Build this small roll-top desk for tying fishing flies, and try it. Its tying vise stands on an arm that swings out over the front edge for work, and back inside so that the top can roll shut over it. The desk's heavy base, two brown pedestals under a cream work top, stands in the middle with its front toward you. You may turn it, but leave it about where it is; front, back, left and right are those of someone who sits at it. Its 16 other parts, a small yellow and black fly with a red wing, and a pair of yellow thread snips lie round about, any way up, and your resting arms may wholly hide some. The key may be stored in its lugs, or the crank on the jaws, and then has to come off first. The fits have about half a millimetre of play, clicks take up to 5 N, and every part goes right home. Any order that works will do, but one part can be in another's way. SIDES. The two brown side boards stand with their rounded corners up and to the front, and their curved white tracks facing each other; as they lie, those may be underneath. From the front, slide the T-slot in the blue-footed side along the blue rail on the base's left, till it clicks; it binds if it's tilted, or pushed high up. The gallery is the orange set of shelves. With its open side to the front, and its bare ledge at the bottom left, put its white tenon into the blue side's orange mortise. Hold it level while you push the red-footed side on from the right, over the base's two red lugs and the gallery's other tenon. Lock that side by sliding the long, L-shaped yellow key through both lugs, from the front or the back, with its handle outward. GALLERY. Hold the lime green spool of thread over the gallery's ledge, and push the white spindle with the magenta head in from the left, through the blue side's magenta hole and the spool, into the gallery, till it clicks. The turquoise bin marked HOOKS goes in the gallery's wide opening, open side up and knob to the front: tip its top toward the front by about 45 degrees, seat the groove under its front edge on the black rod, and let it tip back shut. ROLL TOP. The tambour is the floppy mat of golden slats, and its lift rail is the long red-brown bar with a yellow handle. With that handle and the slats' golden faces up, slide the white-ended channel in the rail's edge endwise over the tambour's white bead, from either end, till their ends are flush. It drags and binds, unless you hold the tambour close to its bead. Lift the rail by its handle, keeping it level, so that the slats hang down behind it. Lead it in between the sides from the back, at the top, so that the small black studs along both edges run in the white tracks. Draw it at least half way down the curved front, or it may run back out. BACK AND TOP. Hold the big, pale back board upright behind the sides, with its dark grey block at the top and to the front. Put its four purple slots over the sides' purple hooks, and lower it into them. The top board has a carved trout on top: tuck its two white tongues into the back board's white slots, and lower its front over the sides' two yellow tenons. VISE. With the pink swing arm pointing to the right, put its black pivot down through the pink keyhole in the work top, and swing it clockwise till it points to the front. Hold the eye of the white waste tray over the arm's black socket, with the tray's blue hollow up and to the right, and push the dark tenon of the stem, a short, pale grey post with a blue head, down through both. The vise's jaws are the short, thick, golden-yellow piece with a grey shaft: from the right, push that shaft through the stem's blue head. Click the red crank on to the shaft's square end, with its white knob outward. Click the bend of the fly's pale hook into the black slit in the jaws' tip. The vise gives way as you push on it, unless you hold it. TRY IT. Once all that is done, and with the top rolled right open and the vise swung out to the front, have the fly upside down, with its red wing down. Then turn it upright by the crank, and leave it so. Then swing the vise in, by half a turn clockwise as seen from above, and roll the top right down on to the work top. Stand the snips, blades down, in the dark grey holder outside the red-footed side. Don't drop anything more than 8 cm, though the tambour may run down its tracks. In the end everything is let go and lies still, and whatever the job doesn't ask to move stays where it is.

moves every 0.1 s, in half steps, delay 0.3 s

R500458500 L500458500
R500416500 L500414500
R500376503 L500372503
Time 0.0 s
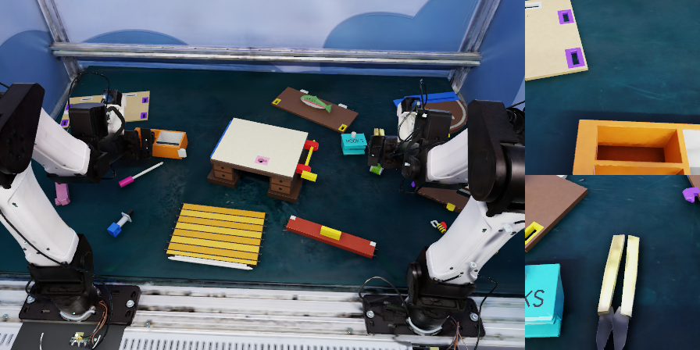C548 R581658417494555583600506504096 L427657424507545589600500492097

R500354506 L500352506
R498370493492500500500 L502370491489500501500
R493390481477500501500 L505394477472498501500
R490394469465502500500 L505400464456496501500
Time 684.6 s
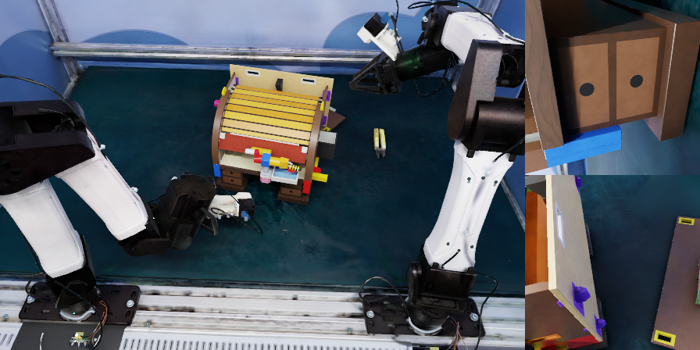C548 R554626431423557529543513590030 L478657390519528594489596473000

R541526604529536465500
R537540611527536465500
R541548618525538466500
R544542615527538468500
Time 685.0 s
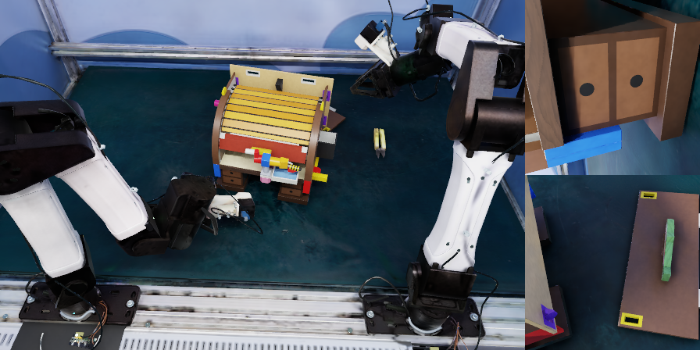C548 R556631436430562536552509585030 L478657390519528594489596473000

R537534614527536470500
R531524615530532473500
R535504602530526476500
R532492602533522479500
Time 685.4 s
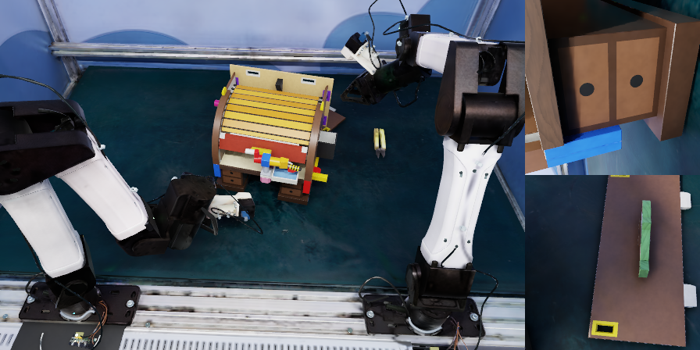C548 R554643445438568540559507580030 L478657390519528594489596473000

R531476603537520480500
R527470605539518481500
R529468593537518480500
R531470588534518480500
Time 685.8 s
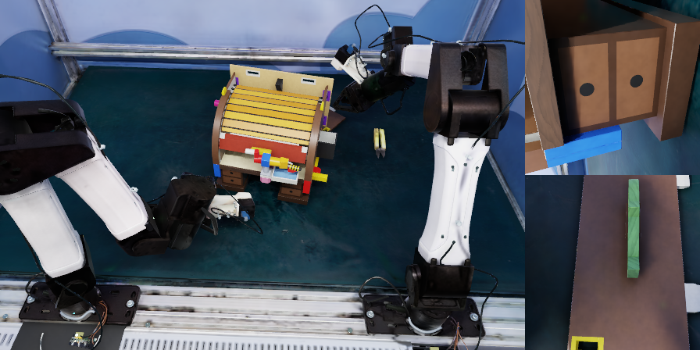C548 R552652450442571540563508577030 L478657390519528594489596473000

R534468585534518480500
R534466587536518481500
R534468585535516483500
R535468583535516483500
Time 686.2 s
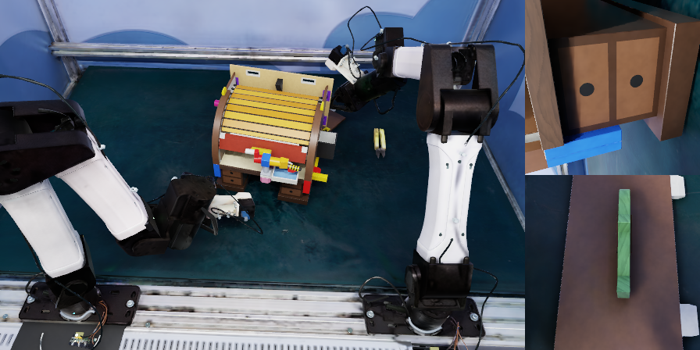C548 R549655454443571541563506577030 L478657390519528594489596473000

R534466585535516483500
R533464583535516483500
R535462580535516483500
R536458576535516483500
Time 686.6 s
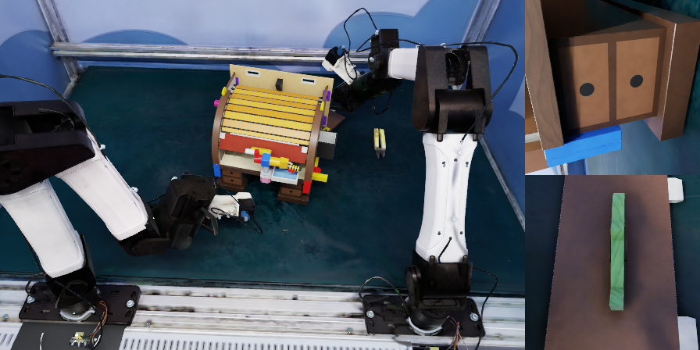C548 R548657456443571541564506577030 L478657390519528594489596473000

R542456573535516483500
R542454573535516483500
R543454571535516483500
R542456570535516483500
